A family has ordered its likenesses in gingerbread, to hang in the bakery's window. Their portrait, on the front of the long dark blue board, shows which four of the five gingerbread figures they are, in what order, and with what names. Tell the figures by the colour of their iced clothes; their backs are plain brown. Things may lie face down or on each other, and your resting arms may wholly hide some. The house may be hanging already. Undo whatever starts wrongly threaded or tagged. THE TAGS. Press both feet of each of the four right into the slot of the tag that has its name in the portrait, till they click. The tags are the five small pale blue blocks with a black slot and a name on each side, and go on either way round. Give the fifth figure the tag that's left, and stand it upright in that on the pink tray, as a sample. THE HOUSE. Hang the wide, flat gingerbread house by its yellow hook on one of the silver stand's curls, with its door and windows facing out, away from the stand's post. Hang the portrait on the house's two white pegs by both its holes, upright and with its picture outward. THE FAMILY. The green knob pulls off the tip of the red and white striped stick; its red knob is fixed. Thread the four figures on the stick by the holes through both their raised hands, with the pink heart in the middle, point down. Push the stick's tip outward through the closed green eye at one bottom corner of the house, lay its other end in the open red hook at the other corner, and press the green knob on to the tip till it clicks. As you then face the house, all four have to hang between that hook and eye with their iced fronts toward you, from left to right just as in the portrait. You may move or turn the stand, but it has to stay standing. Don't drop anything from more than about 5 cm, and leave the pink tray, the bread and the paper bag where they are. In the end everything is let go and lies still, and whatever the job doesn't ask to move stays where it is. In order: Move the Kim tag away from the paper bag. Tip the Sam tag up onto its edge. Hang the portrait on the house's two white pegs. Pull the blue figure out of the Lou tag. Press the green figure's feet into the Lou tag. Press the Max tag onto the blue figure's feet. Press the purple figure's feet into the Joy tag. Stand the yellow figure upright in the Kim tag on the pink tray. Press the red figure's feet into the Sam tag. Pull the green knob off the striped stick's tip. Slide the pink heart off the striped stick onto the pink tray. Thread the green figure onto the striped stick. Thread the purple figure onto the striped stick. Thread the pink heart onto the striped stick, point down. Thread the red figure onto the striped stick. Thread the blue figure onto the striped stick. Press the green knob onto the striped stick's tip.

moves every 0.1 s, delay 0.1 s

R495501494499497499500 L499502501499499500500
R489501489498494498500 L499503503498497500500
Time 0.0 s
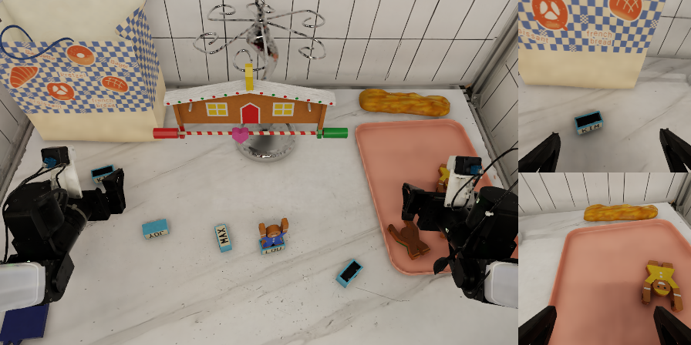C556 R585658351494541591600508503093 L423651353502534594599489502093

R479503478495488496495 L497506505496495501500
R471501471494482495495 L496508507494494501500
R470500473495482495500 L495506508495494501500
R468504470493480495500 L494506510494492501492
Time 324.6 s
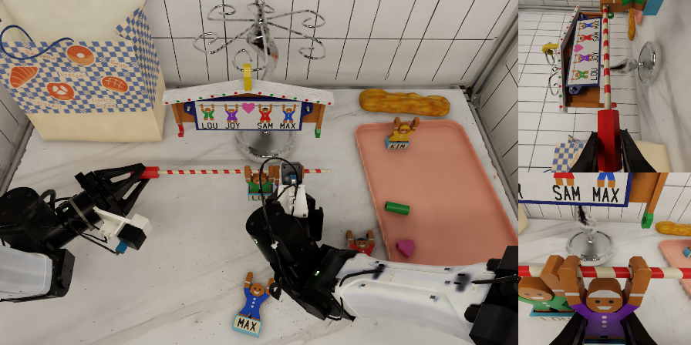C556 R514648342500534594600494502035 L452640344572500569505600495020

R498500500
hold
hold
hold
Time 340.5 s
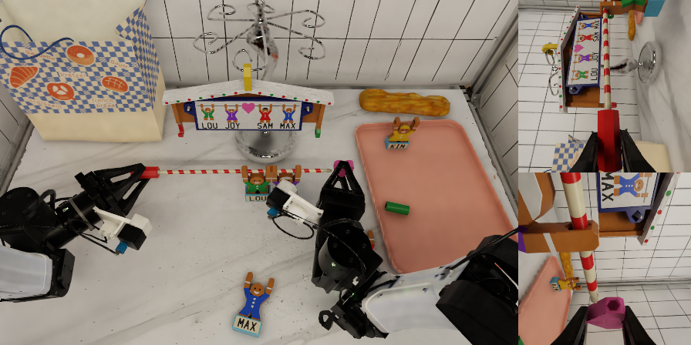C556 R536634344516497599501400497034 L452640344572500569505600495020

R499514501496500496490
R499514501496500496490
R499514501496500496490
R499514501496500496490
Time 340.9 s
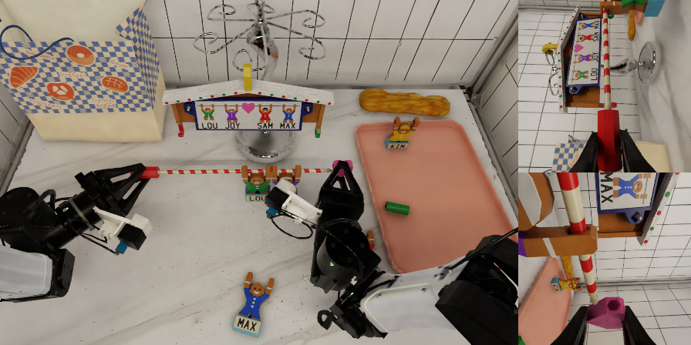C556 R536634344516497599501400497034 L452640344572500569505600495020

R499512500496500496490
R500507500497500498490
R499505500
R499504500
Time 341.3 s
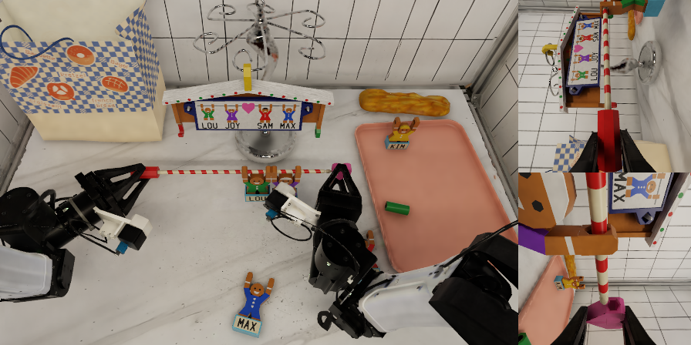C556 R537637344517500599498400500034 L452640344572500569504600496019

hold
hold
R499498500
R499498500
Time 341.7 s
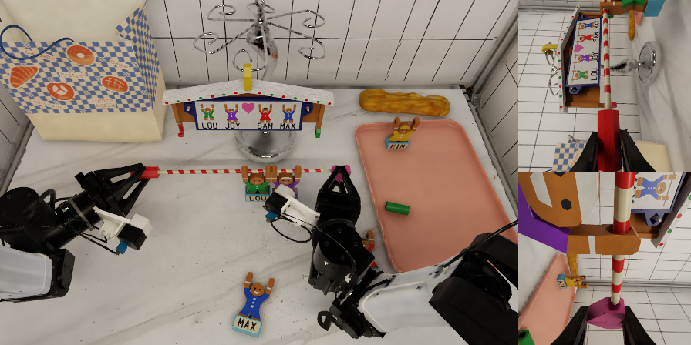C556 R537638344517501599497400502034 L452640344572500569505600495020

R500498500
R500498500
R500498500
R500498500
R500498500
R500498500
R499498500
R498498500
R495498500
R493499500
R489499501
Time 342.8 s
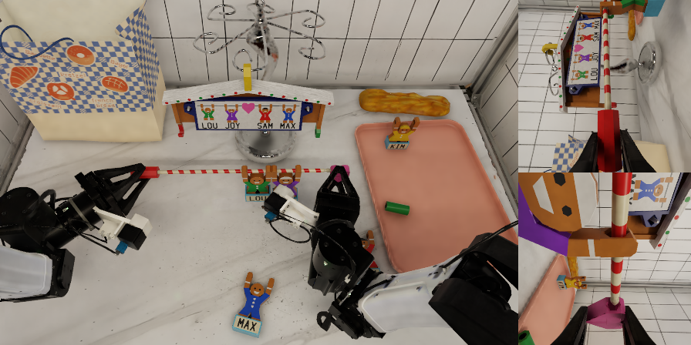C556 R536638344516501599498400501034 L452640344572500569505600495020

R487501501
R484501501
R483502500
R479503500
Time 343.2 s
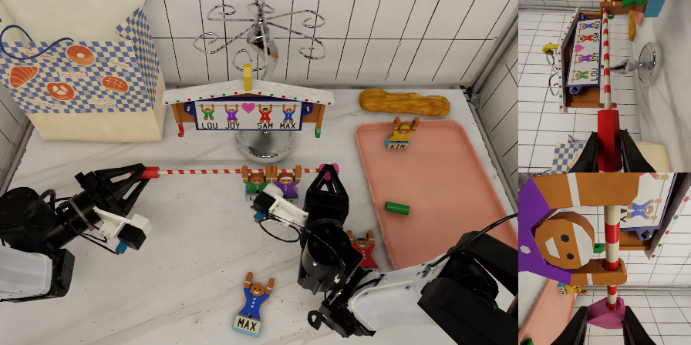C556 R530637345514500599499400500034 L452639344572500569505600495020

R475503500499502498490
R483503500499502498490
R485504500498503497490
R487504500498503497490
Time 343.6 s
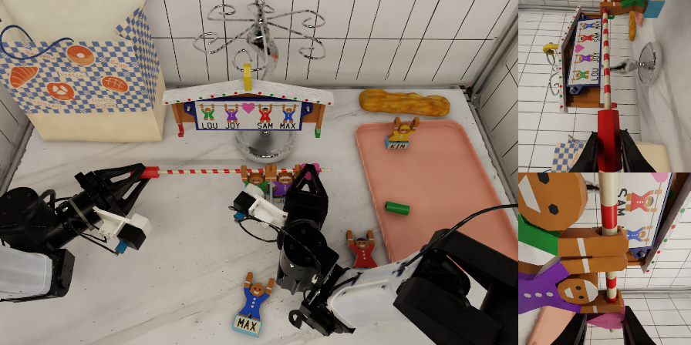C556 R523637344514499599500400500034 L452639344572499569506600495020

R484504500498502497490
R484504500499501497490
R487503500
R492502500
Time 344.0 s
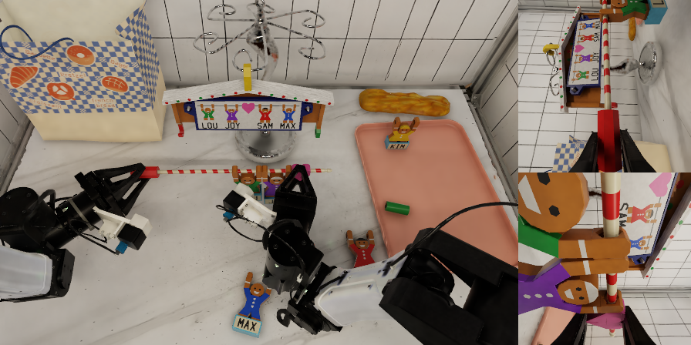C556 R518638345515500599499400500034 L452639344572499569505600496020

R493502500
R493502500
R490501500
R489502500
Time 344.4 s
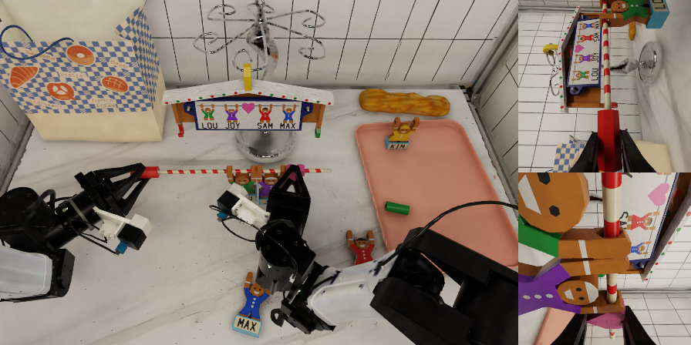C556 R516638345516500599499400500034 L452639344572499569505600496020

R492502500498500497490
R494502500498500497490
R497502500498500497490
R498502500
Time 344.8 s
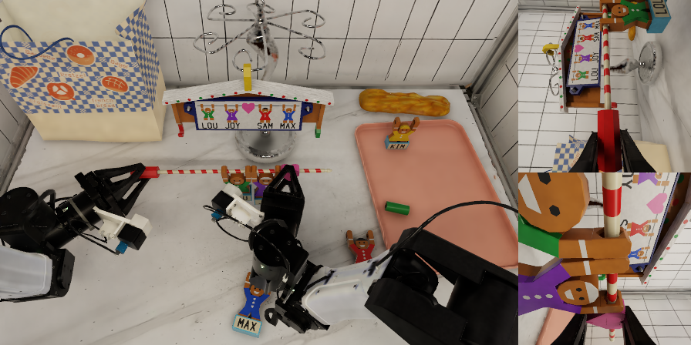C556 R514638344516500599499400500034 L452639344572500569505600495020

R499501500
R499501500
hold
hold
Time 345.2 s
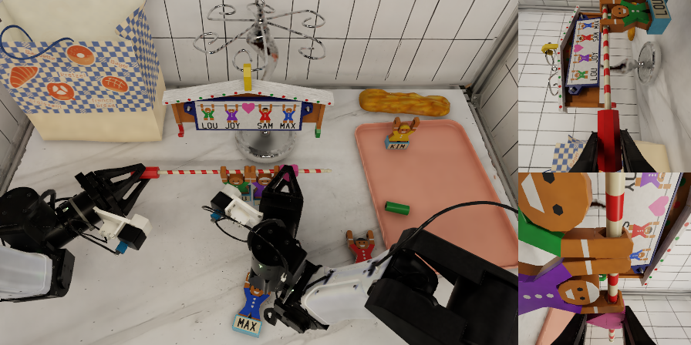C556 R514638344516500599498400501034 L452640344572500569505600495020

hold
hold
hold
hold
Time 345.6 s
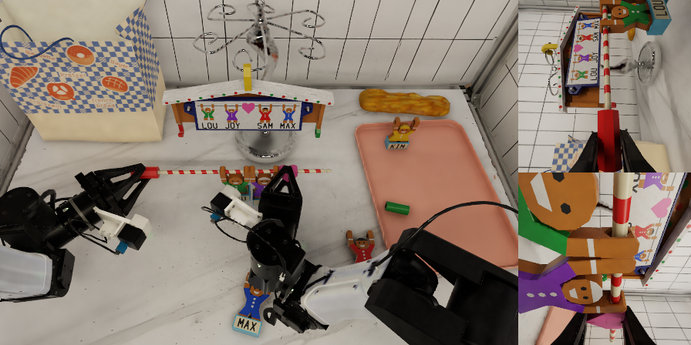C556 R514639344516501599497400502034 L452640344572500569505600495020

R500499500501500501514
R500499500501500501514
R500499500501500501513
hold
hold
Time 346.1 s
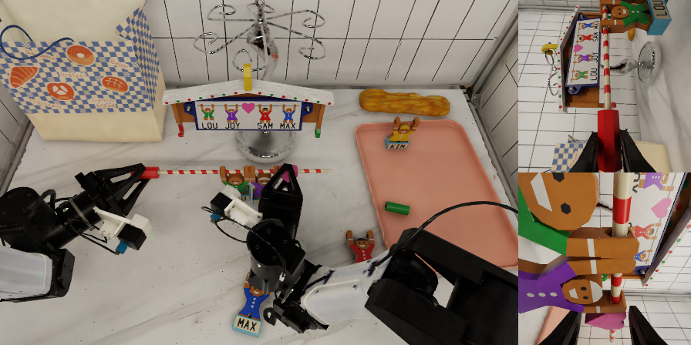C556 R514639344516501599497400501046 L452640344572500569505600495020

hold
R499497493
R497496487
R497493477499501500500
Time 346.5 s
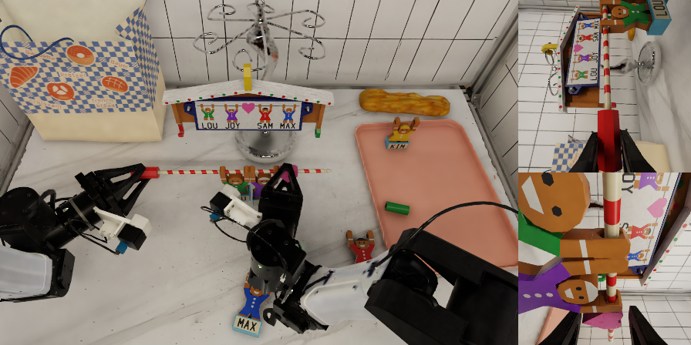C556 R513638344515500599498400501046 L452640344572500569505600495020

R500490470
R510495464494507504500
R519504461489512508500
R527514461485517510500
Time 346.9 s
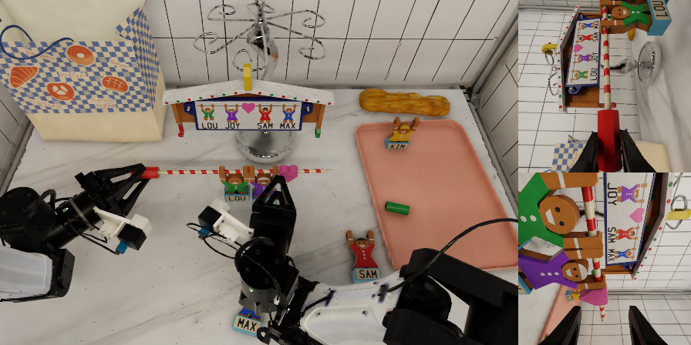C556 R510634335514502599502400502046 L452640344572500569505600495020

R532522461483520510500
R537529462480521511500
R545529458477523512500
R552526458476526515500
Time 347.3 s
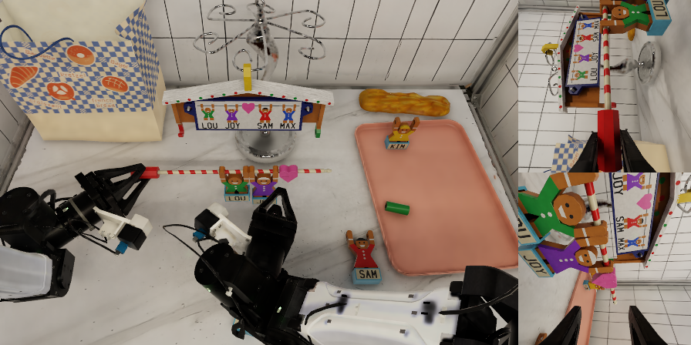C556 R510637329520516597515402513046 L452640344572500569505600495020

R557526459473529517500
R562528461470531518500
R565527462469533518500
R566525465468534517500
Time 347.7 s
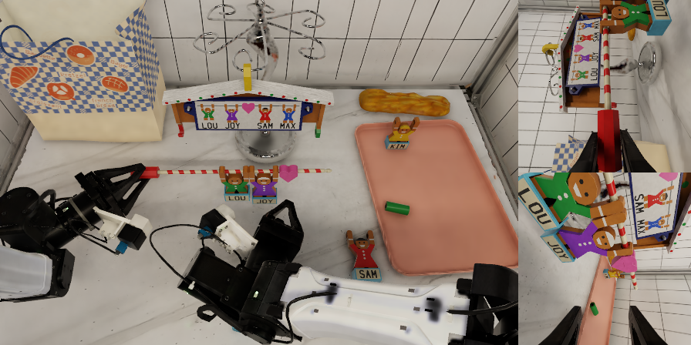C556 R513641325526532591530408524046 L452640344572500569505600495020

R563525468469533515500
R557524473472529512500
R547521475476523511500
R537516478478520512500
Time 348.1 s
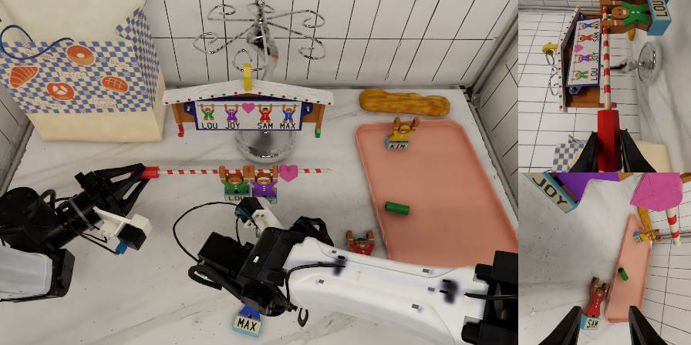C556 R527649319539563567558427535046 L452640344572500569505600495020

R534513480479518513500
R533514481479517512500
R532516480479516511500
R531516479478516511500
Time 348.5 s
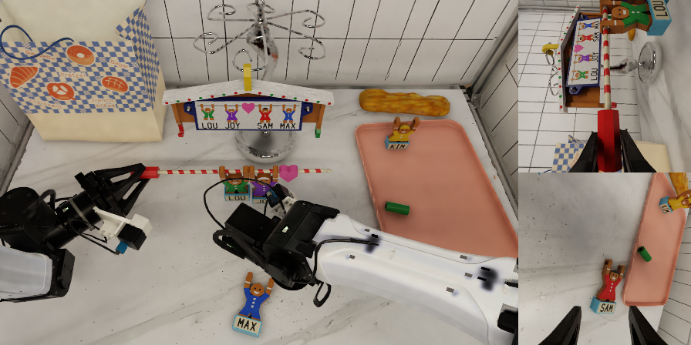C556 R533653318536579549576445534046 L452640344572500569505600495020

R530516478478515511500
R529515478478515512500
R528515477478515513500
R526515478478514513500
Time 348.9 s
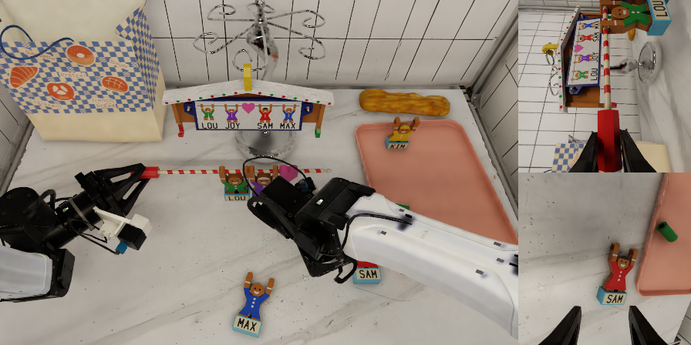C556 R539657316529591529589463528046 L452640344572500569505600495020

R525515479478514514500
R522514486478513514500
R521513492479512515500
R517511497480510513509
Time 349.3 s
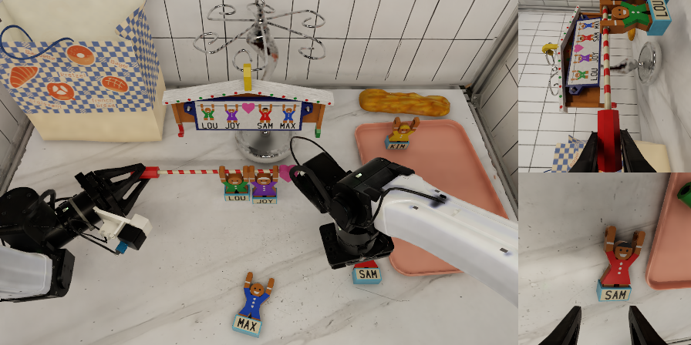C556 R546660316518598511596480518046 L452640344572500569505600495020

R512510499482507511509
R508509498484505509505
R507507494486503507500
R507505492487502505500
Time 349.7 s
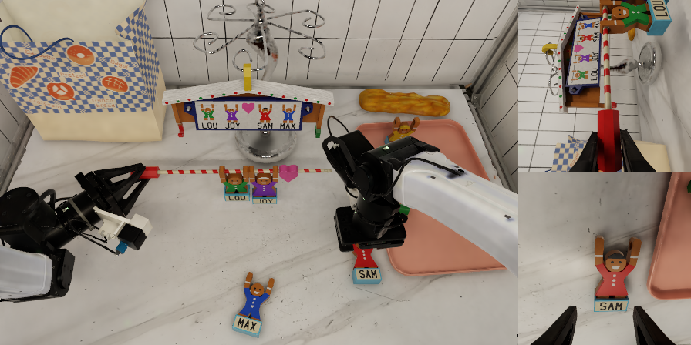C556 R549663320505600499599495509055 L452640344572500569505600495020

R508504491488502503500
R508504491488502503500
R510505490487503503500
R510505490487503503500
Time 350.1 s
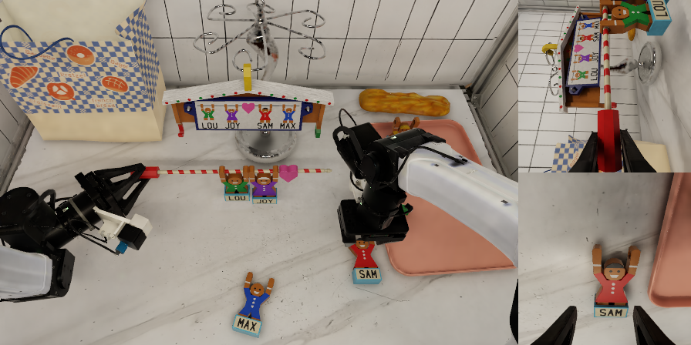C556 R550664323501600496600500507055 L452640344572500569505600495020

R508504488488502501500
R506502485489501500500
R505501483490500499500
R506501483491500499500
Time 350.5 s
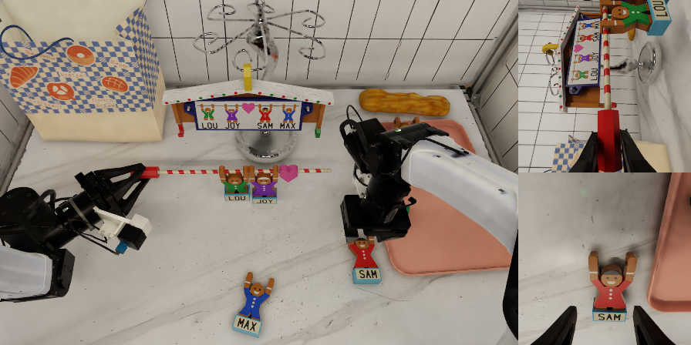C556 R551665324498600493600503504055 L452640344572500569505600495020

R506501483491500499500
R506501483491500499500
R506501485491500499500
R505501488493500499500
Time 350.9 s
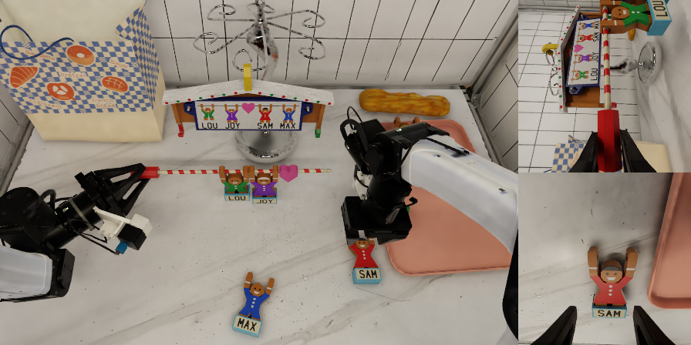C556 R551665323498599490600503504055 L452640344572500569505600495020

R503501492496500499500
R501499496
hold
hold
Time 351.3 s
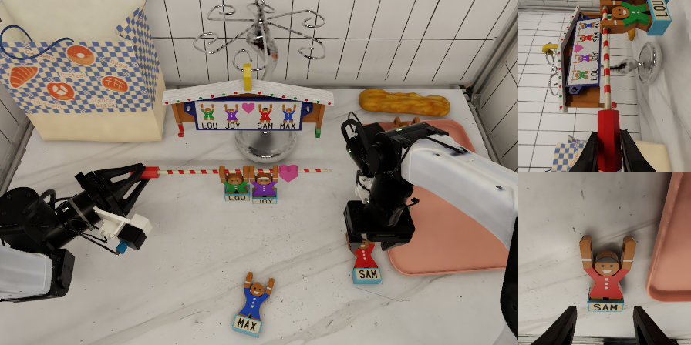C556 R552665320499599485600502504055 L452640344572500569505600495020

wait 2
R500509500
R501516499
R501521498
R501517500
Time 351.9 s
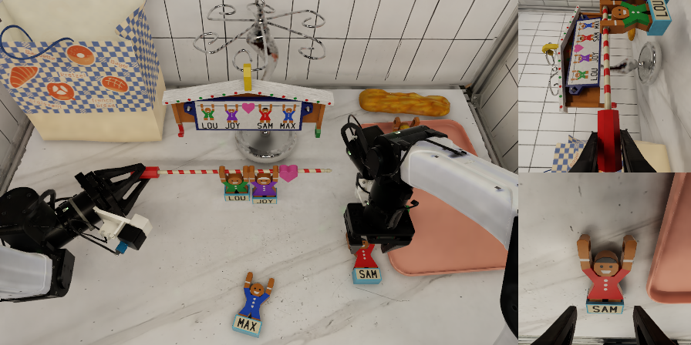C556 R552667319499599484600502504055 L452640344572500569505600495020

R500516503
R500516504
R500517502501501500500
R501517501
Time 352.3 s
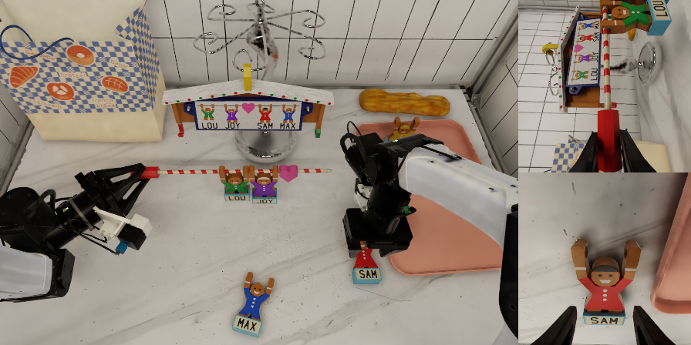C556 R552670319499599485600502504055 L452640344572500569505600495020

R500515501
R500515501
R501515501
R501512501
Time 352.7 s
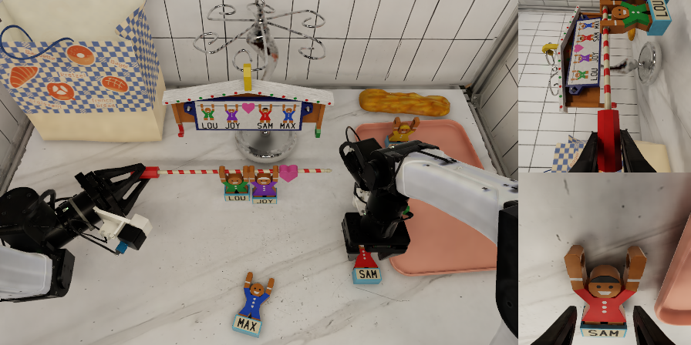C556 R553674319499599485600502504055 L452640344572500569505600495020

R500509501
R500507501
R501506501
R501506500
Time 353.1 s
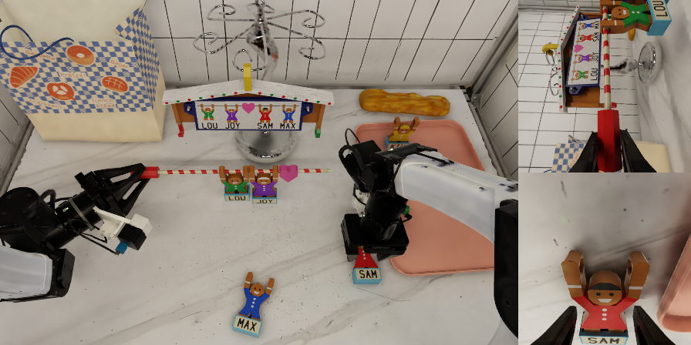C556 R552675319498599485600502504055 L452640344572500569505600495020

R501506500
R501505500
R501503500
hold
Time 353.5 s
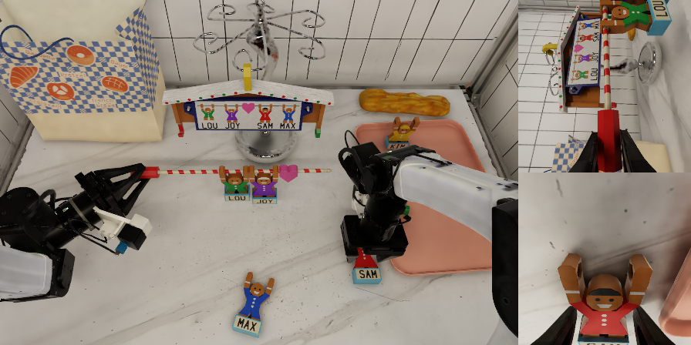C556 R553676319499599485600502504055 L452640344572500569505600495020

hold
hold
hold
R500500500500501500460
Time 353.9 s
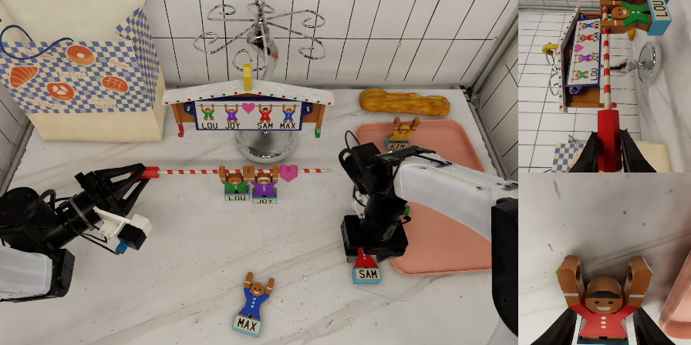C556 R553676319498599485600502504055 L452640344572500569505600495020

R500500500500500500460
R500500500500500500463
R500500500500500500465
R500500500500500500465
